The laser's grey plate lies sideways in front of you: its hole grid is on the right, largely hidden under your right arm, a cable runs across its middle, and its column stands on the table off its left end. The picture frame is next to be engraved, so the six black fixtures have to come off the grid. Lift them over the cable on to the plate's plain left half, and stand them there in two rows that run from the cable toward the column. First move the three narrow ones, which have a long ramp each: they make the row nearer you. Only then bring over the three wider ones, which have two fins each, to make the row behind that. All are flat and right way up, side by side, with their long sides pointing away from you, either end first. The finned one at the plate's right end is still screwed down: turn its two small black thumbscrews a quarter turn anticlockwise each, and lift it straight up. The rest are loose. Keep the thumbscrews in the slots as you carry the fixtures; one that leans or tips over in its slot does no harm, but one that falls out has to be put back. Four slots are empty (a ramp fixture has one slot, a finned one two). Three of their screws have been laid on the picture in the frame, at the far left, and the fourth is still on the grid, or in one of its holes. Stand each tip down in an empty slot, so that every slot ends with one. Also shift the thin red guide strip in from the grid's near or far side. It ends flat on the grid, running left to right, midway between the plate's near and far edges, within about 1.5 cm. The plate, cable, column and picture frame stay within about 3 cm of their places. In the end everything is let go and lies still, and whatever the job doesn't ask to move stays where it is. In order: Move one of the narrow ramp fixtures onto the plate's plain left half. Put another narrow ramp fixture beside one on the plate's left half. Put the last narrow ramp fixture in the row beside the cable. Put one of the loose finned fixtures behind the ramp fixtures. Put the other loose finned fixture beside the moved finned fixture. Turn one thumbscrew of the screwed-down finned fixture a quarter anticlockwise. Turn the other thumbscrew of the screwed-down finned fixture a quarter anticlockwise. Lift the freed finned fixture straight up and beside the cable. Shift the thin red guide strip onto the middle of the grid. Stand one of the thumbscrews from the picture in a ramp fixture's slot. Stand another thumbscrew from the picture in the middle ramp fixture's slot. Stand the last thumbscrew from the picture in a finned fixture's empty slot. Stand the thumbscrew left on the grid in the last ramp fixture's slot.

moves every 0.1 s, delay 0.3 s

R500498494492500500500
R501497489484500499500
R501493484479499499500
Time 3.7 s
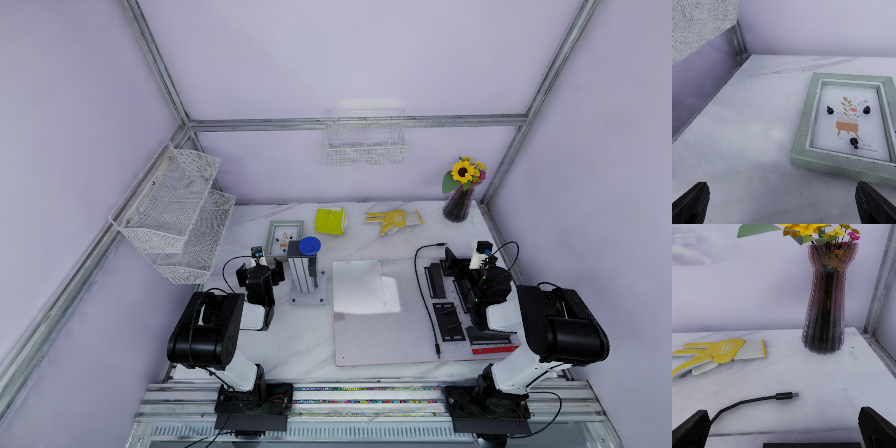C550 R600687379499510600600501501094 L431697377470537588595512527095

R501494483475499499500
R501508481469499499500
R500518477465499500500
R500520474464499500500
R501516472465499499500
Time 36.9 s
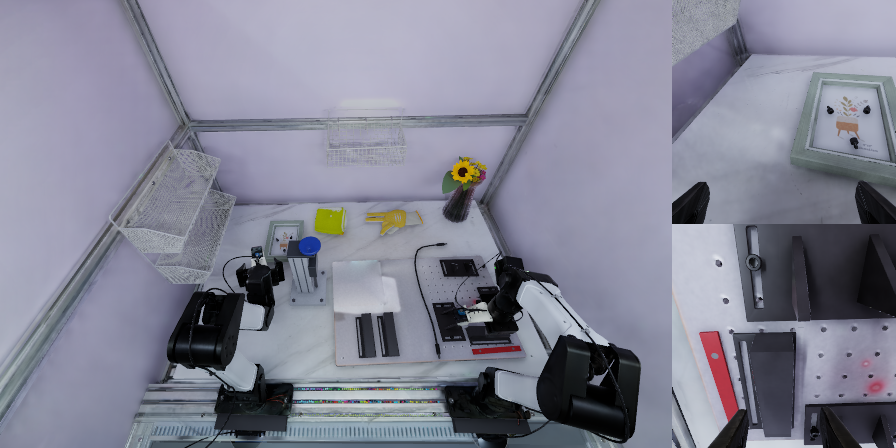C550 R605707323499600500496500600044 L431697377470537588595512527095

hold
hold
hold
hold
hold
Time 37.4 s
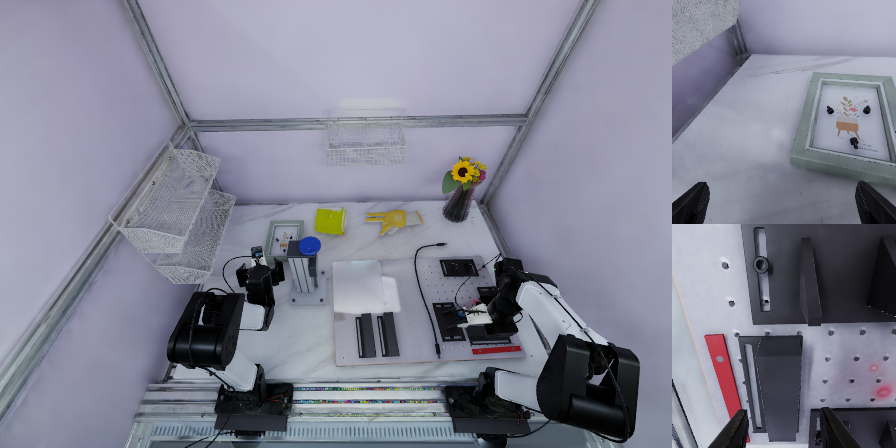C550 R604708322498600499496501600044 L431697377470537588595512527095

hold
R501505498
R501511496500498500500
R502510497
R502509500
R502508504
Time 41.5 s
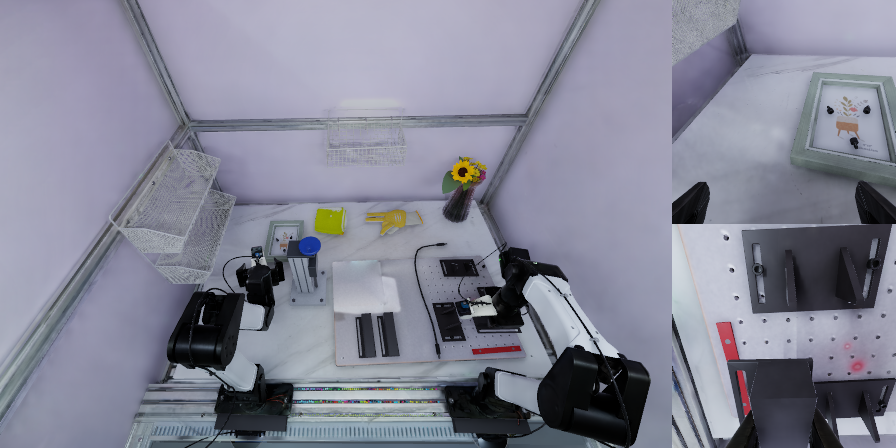C550 R602697323497600500501500600029 L431697377470537588595512527095

R474491504502532499490
R474491506502533499490
R474492506502534499490
R474494506501534499490
R474495507501534500490
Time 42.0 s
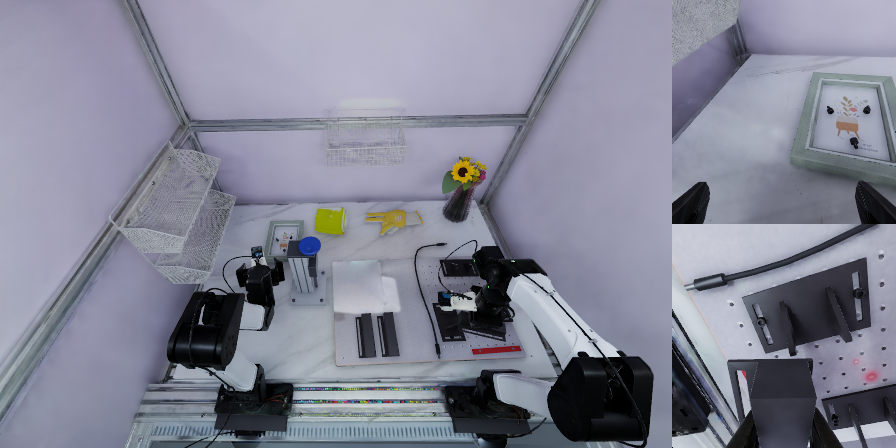C550 R592696323497600498527502596029 L431697377470537588595512527095

R474494508502534500490
R473494509503534500490
R472493510503533500490
R471494511503533500490
R471494512504533500490
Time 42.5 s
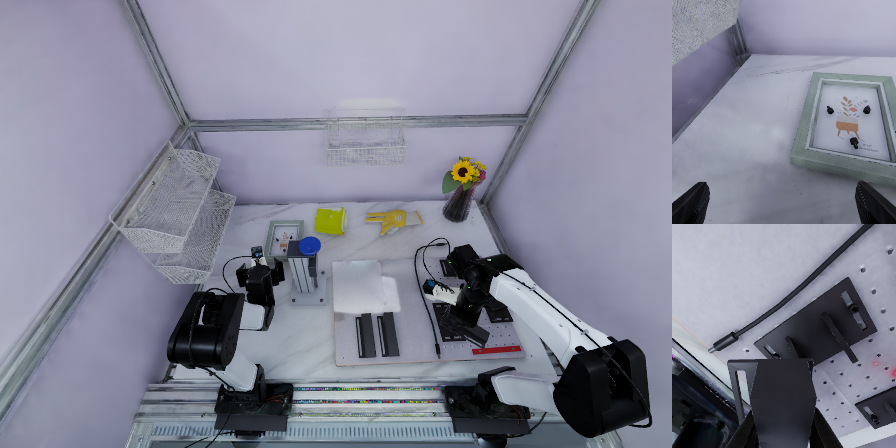C550 R580696323499600498562503579029 L431697377470537588595512527095

R471494512504533500490
R470494512504533500490
R470494513504533500490
R470494513504533500490
R470495512505533500490
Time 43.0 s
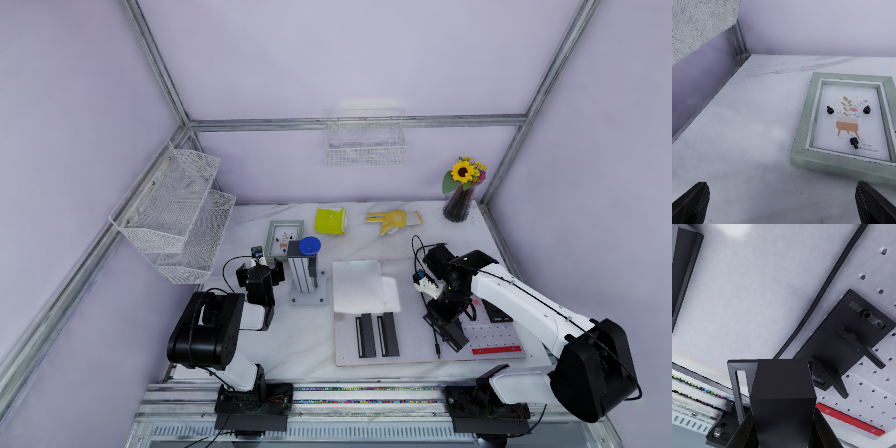C550 R570695324500600497583501556029 L431697377470537588595512527095

R470495512505532501490
R474502511505528501490
R479509512504524501490
R486522510504517501490
R490528509504511501490
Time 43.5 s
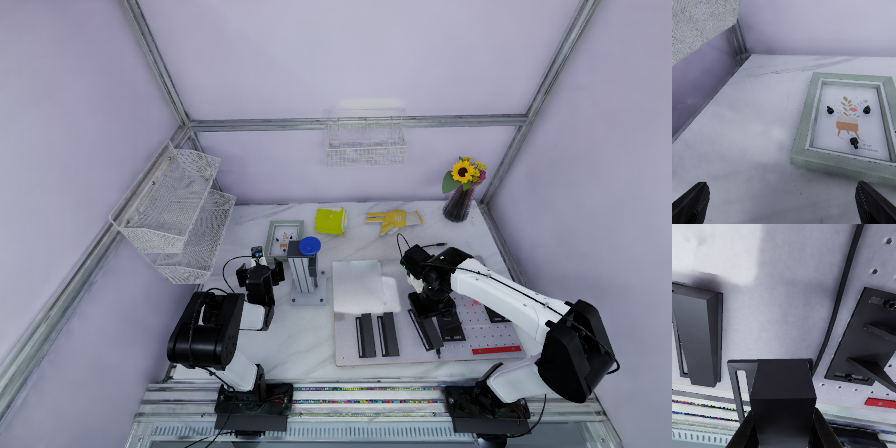C550 R559696325501600498597499523029 L431697377470537588595512527095

R494527507504507501490
R494524508504504501490
R494519509505502502490
R495518508504501501490
R496515507504500501490
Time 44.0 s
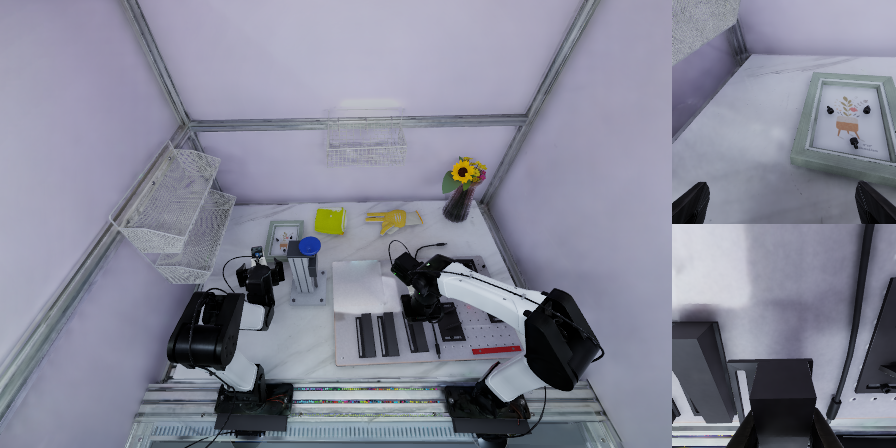C550 R556705325502600497600498506029 L431697377470537588595512527095

R495512507504500501490
R496509506504500501490
R497508506503500501490
R497509505
R498510505
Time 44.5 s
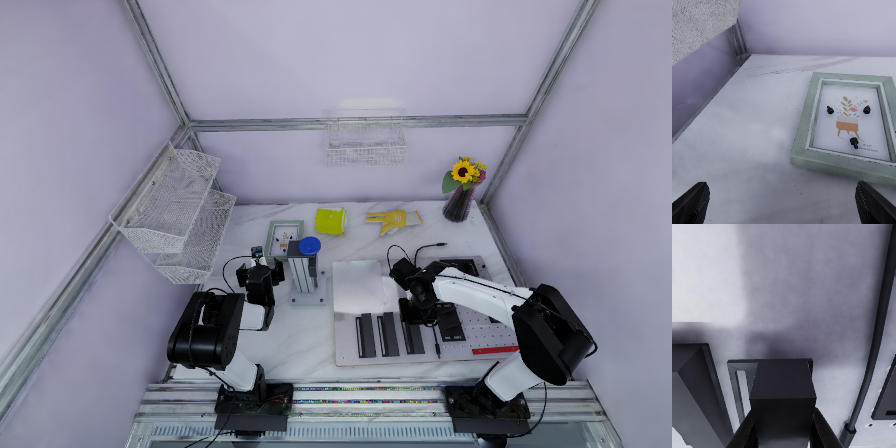C550 R555712326501600499600499504029 L431697377470537588595512527095

R498509504
R498505505
R498502505
R499501504
R499500504
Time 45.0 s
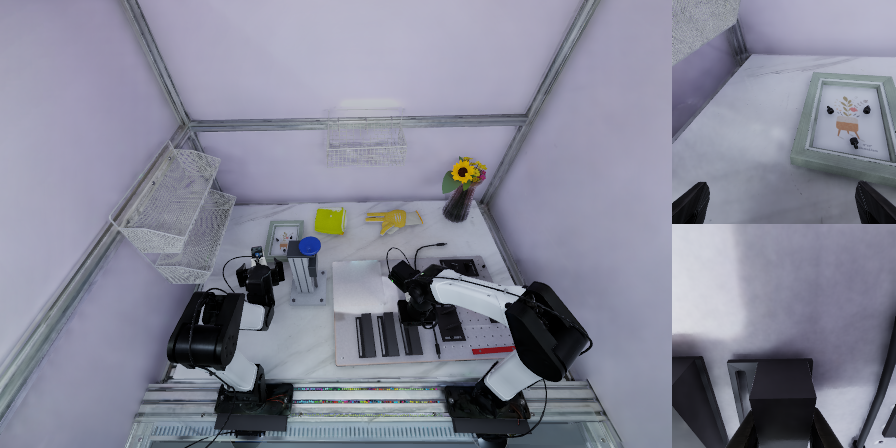C550 R555715326501600499600499504029 L431697377470537588595512527095

R500500503
R500500503
R500500502
hold
hold
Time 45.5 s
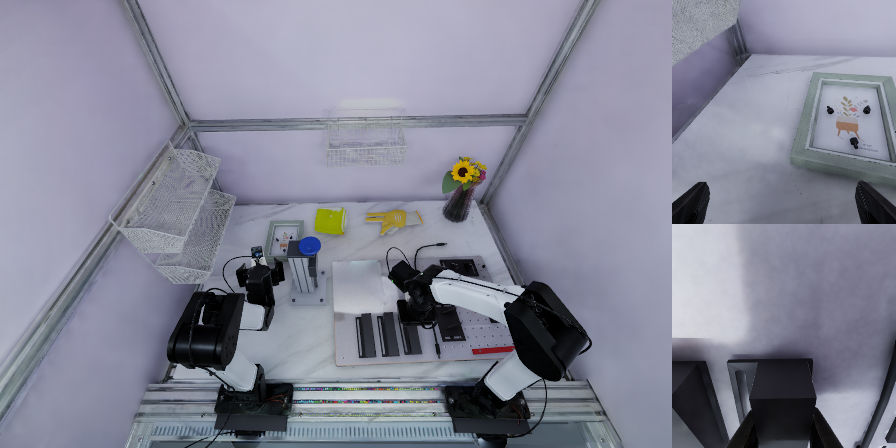C550 R554715327500600500600500504029 L431697377470537588595512527095

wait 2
R501502500
R501503500
R501503500501500499516
R500502501501500499516
R500501501500500499512
hold
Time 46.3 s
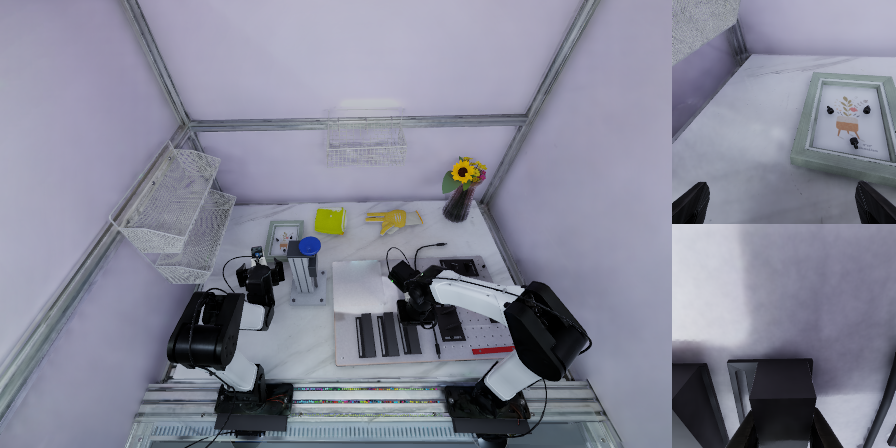C550 R554716327500600501600500504032 L431697377470537588595512527095

hold
hold
R500483501
R500467501
R500453502
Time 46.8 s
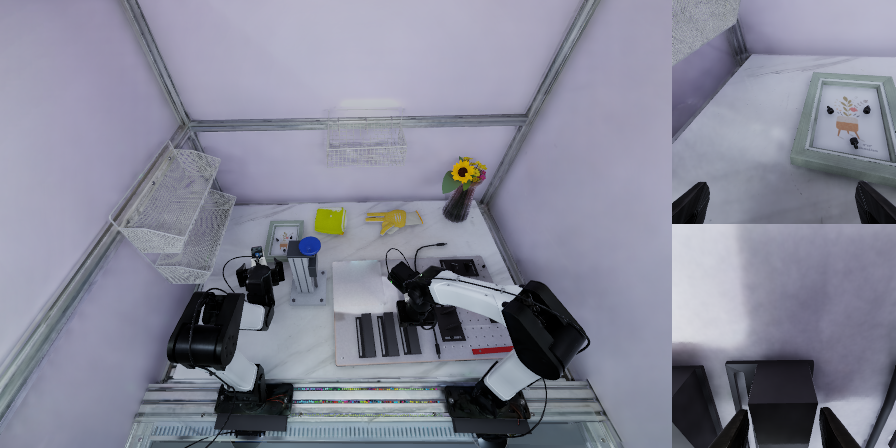C550 R554716327501600500600499505044 L431697377470537588595512527095

R500445501
R510450503502500500500
R519459506502500499500
R530476513503500499526
R536486521504499499526
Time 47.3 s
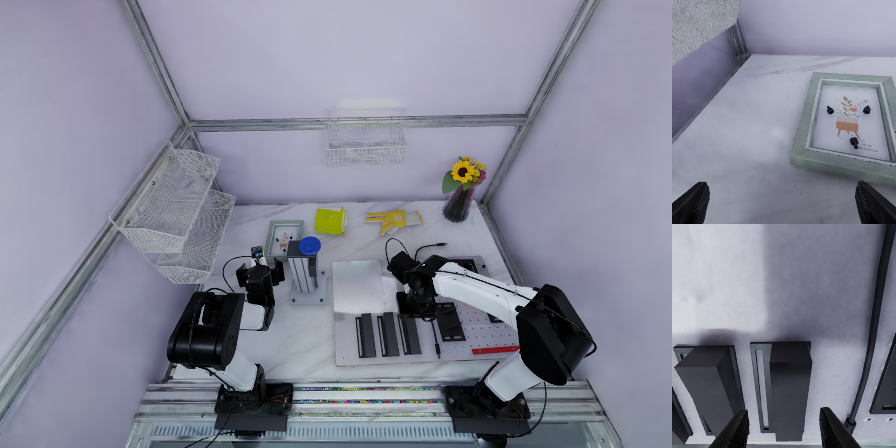C550 R553705329500600502600500505044 L431697377470537588595512527095

R533492523506498500513
R531495526507496500500
R530497529509496501500
R532499532509496501500
R533501533510496501500
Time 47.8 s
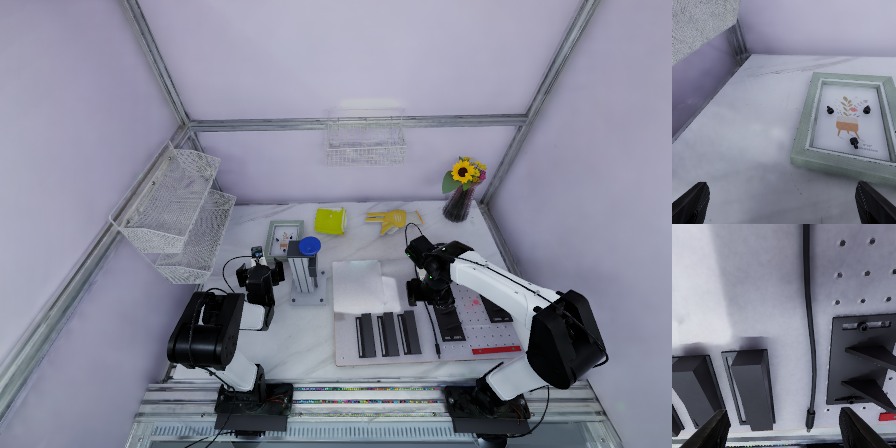C550 R564699336501600504600499500069 L431697377470537588595512527095

R531502534510495501500
R531504534509495500500
R531506534508495500500
R531506535508495500500
R530504537509495501500
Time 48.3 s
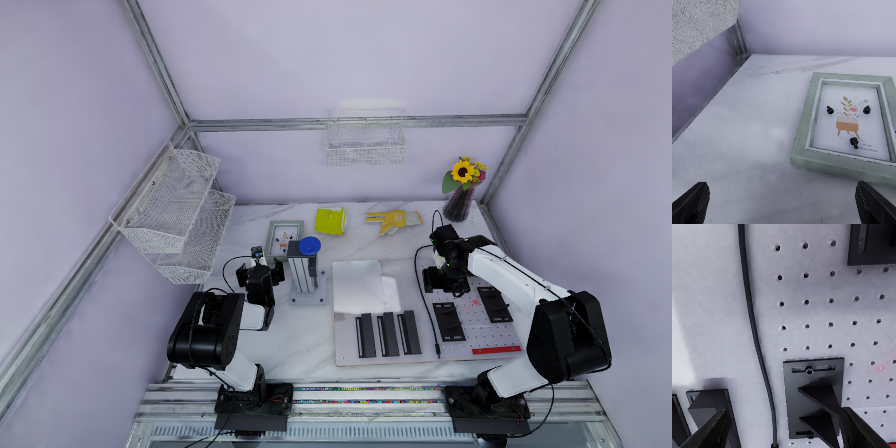C550 R577699347501599513600499499069 L431697377470537588595512527095

R529501540511495501500
R529499543512496501500
R527498543512496502500
R517496534510495502500
R514496530509495502500
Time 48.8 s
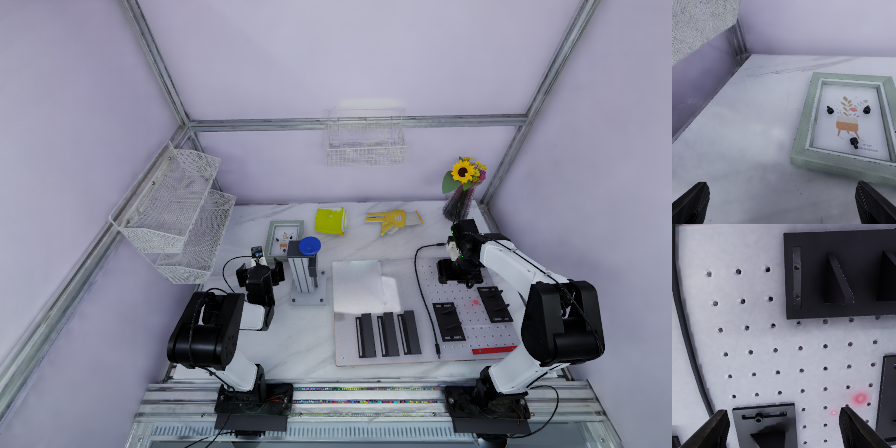C550 R592703357503598519600497498069 L431697377470537588595512527095

R512496528509495503500
R513496528509496503500
R514496526508497503500
R511495523507497502500
R507494521507497502500
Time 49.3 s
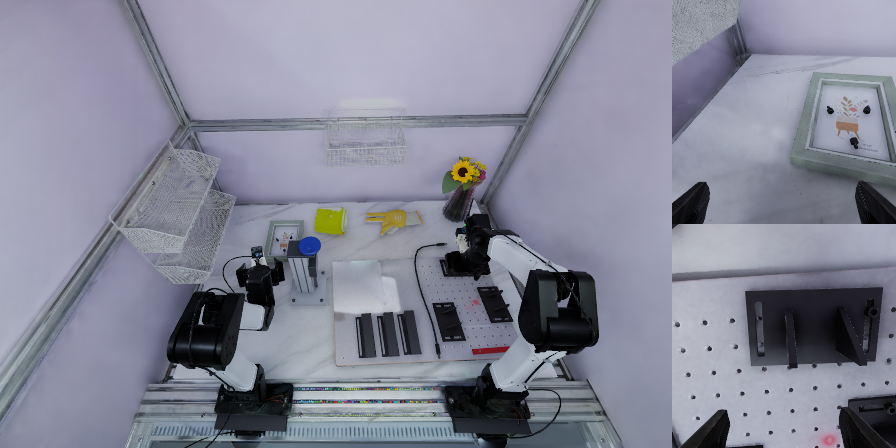C550 R601705367503596526600497499069 L431697377470537588595512527095

R505495519507497502500
R505495517506497502500
R505495517506497502500
R505494518506498502500
R505494517506498503500
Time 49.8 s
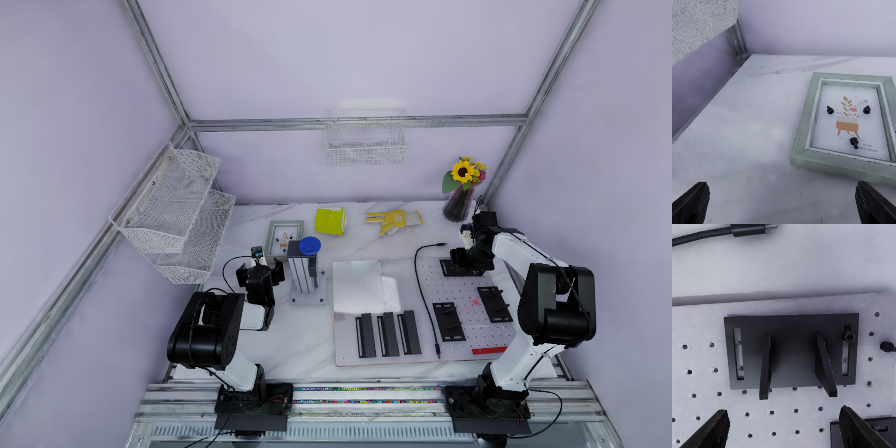C550 R605706371503596529600497499069 L431697377470537588595512527095

R503494515506498503500
R501494513505498502500
R499494511505498502500
R499494511504498502500
R499494510504498502500
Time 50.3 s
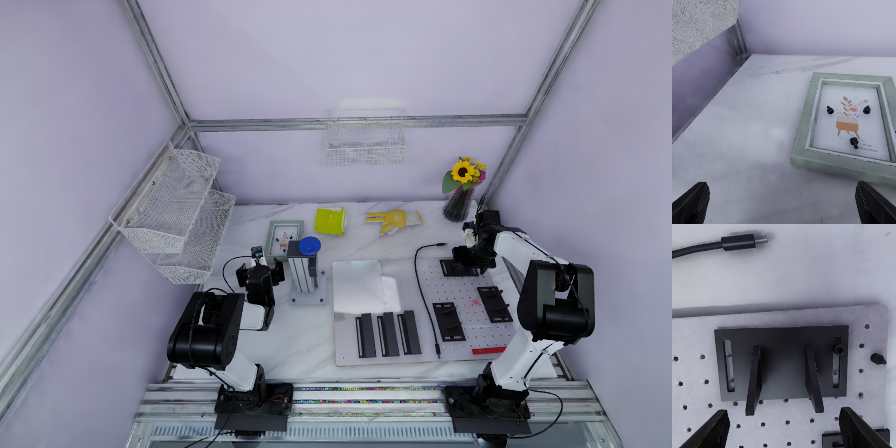C550 R607706373503595531600497499069 L431697377470537588595512527095

R499494510504498502500
R499495508504498502500
R500497506503498501500
R500499503
R500499502
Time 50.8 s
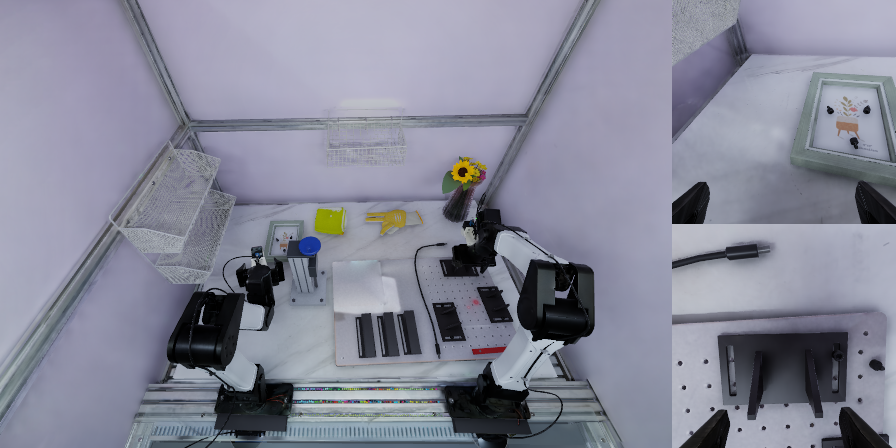C550 R607705375501594533600498500069 L431697377470537588595512527095

hold
hold
hold
R501507501
R501514501
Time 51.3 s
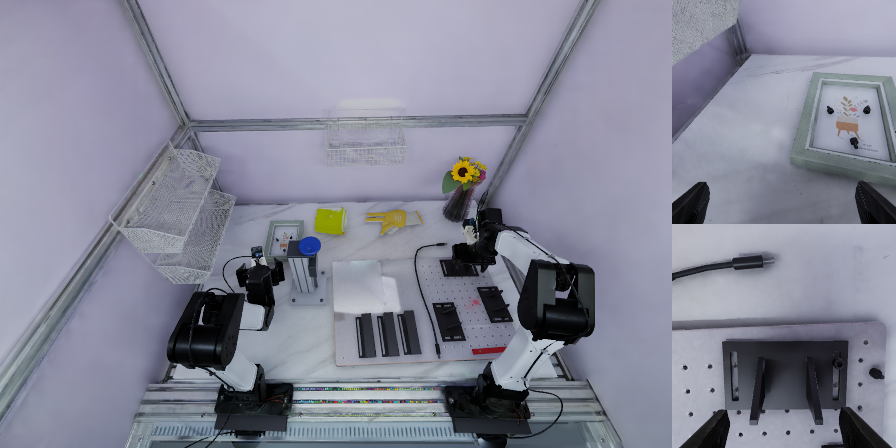C550 R607705376500594535600499502069 L431697377470537588595512527095

R501514501
R501518498
R500519495
R500521494
R500520494
R500515495
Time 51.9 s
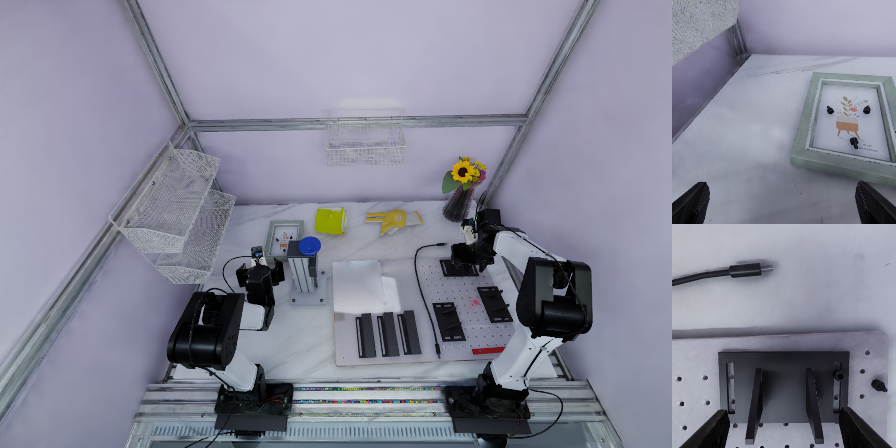C550 R607708378501593536600499502069 L431697377470537588595512527095

R500513494
R500513494
R499516493
R499517493
R499514493497501501500
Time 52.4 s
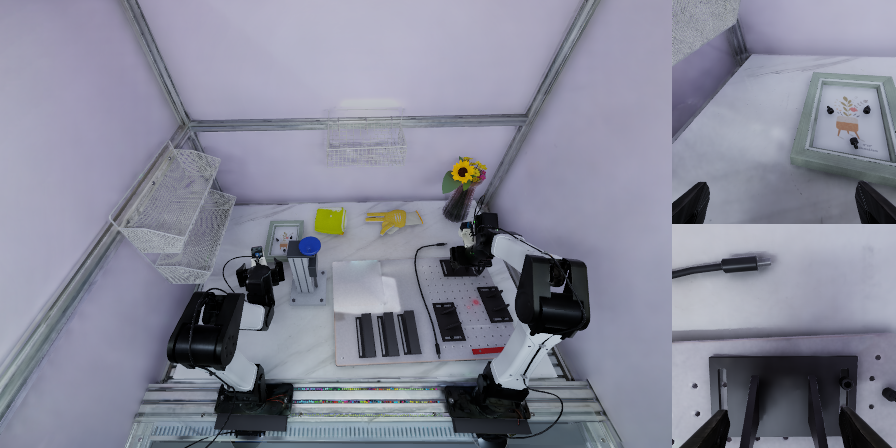C550 R608711378501593537600499502069 L431697377470537588595512527095

R499510493
R499508493
R499507493
R499507493
R500507493
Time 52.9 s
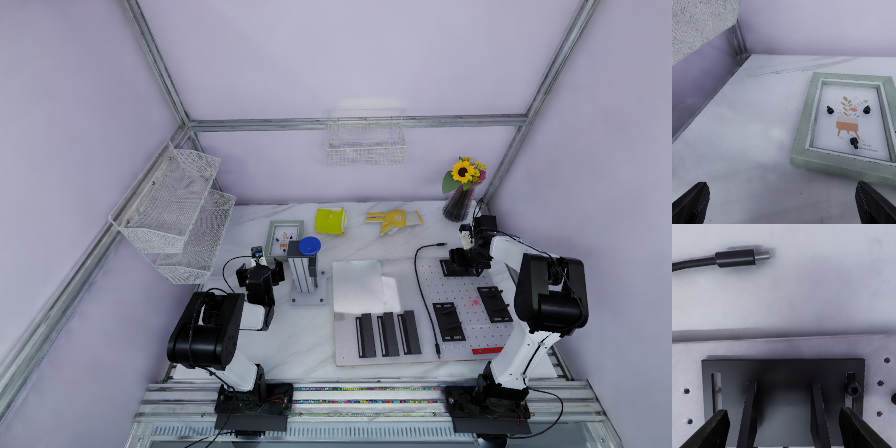C550 R607714378500593536600499502069 L431697377470537588595512527095

R500507493
R500505495
R499503497
hold
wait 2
R500500500500500500473
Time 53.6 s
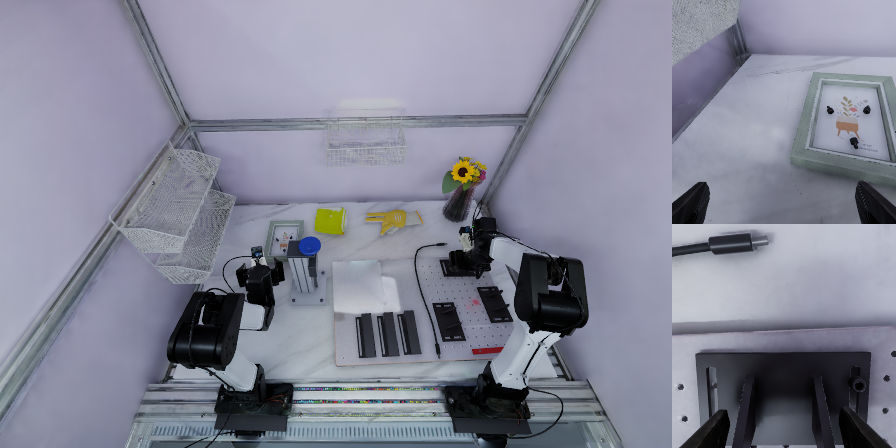C550 R607715377500594534600499501069 L431697377470537588595512527095

R500500500500500500473
R500500500500500500486
R500500500500500500491
R500500500500500500491
R500500500500500500491
R500498500
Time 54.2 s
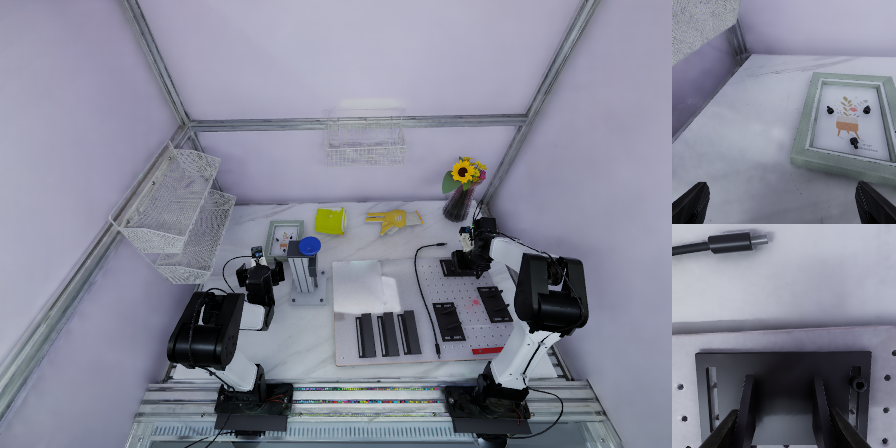C550 R607715376500594534600499501052 L431697377470537588595512527095

R500497500
R500493500
R500488500
R494478499500497500490
R488467497500494500490
R474466496501487500490
R462466496503481499490
R464471498504482500490
R464477497504481500490
R464482495504480500490
R469484495504482499490
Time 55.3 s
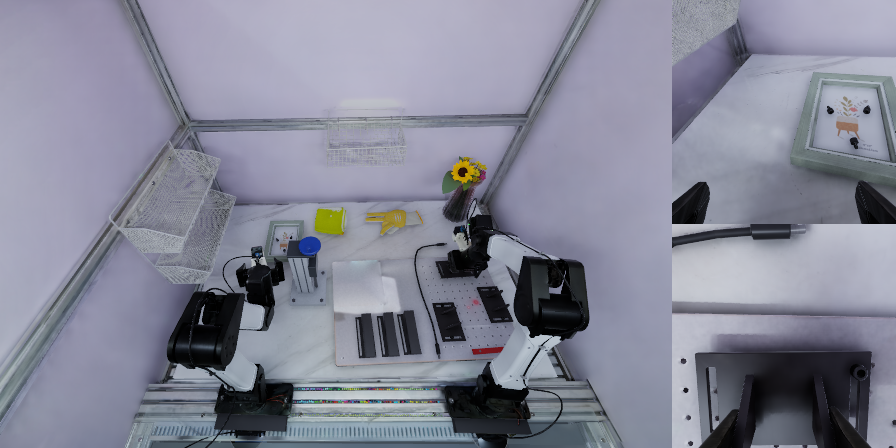C550 R601711374496595531599500511052 L431697377470537588595512527095

R462484493504480500490
R460484493504478500490
R466484494504481500490
R463484493504480501490
R461484492504478501490
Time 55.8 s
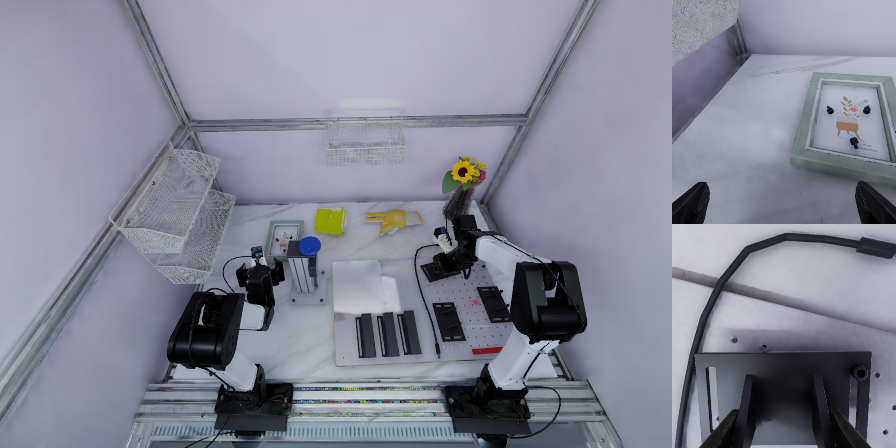C550 R587710372489595529595501532052 L431697377470537588595512527095

R466485493504481501490
R463485492503479501490
R461484492504479501490
R466484494504481501490
R462483495504479501490
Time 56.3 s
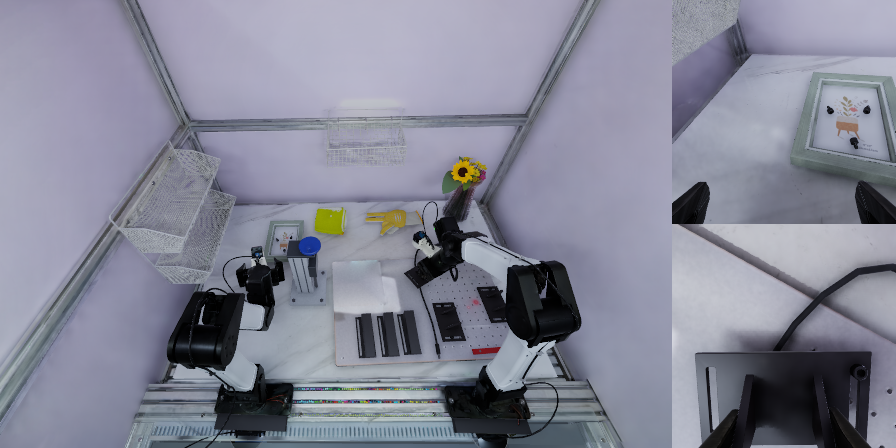C550 R573710370482595526584501554052 L431697377470537588595512527095

R460483496504478501490
R465484499504481501490
R460487497503480502490
R460491494502479501490
R465493495501481501490
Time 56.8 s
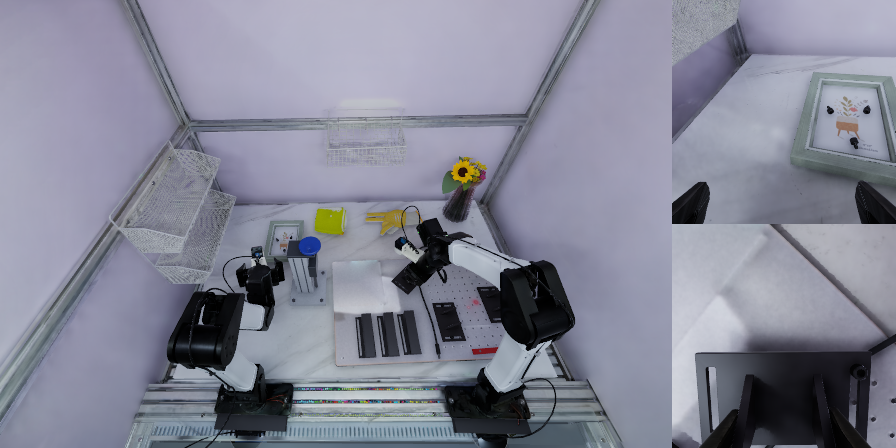C550 R559708366476595522569501572052 L431697377470537588595512527095

R461492493501479501490
R459491494501478501490
R464491495501481501490
R461491493501479502490
R460492491501478502490
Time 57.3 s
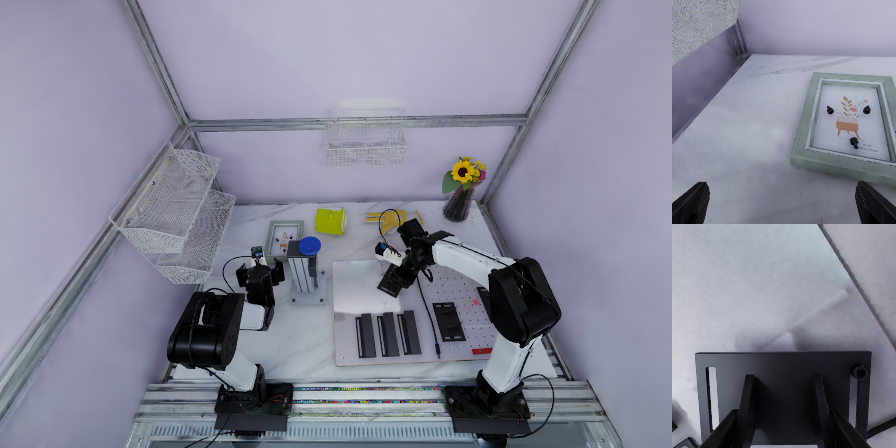C550 R545708364471594516551501586052 L431697377470537588595512527095

R466492493501481502490
R461492491501479502490
R460491490500478501490
R464491492500481501490
R464495491500480501490
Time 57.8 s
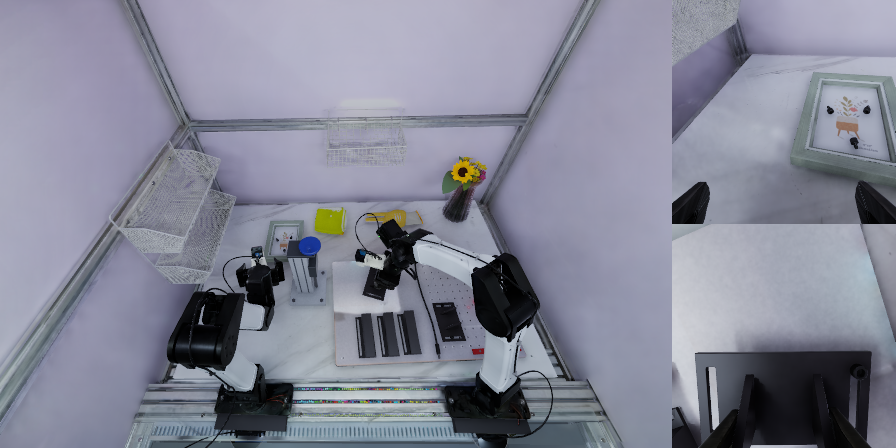C550 R531707362468594509529500596052 L431697377470537588595512527095

R470498489500482501490
R474500491500484501490
R480504492500487501490
R485506495500490502490
R489507497500493502490
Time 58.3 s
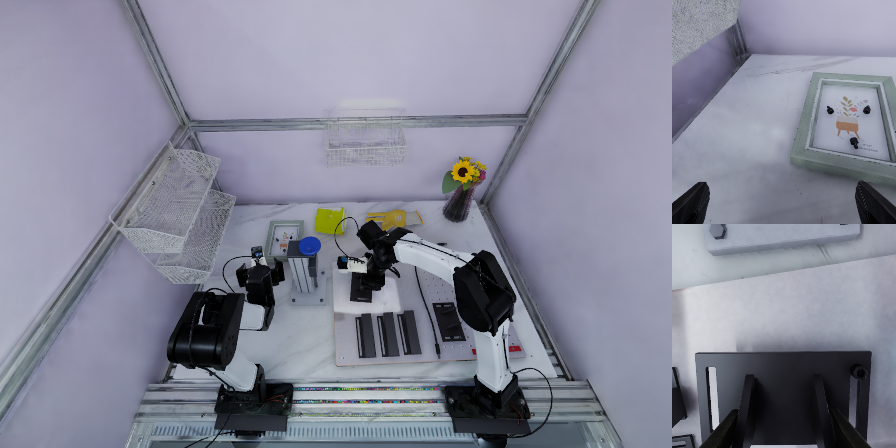C550 R517708360466594502507500600052 L431697377470537588595512527095

R489505499500494502490
R489504499501495502490
R490503498501495503490
R491503499501496503490
R493504499501496503490
